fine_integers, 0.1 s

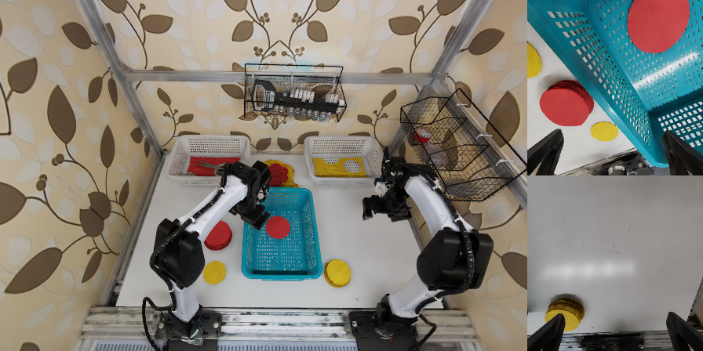R 300 -332 151, -1 0 -100, -7 -100 0, 93. L 292 125 159, 1 2 -100, -56 -83 -2, 92. Camera -99 76 900, 62 -1 -79, -1 -100 0
29992,-33168,15116,-31371,1134,200,9263,29172,12451,15949,-29851,9197,0,9216

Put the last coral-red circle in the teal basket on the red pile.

29991,-33165,15094,-31371,1134,202,9299,29260,9158,15064,-29943,9049,412,9300
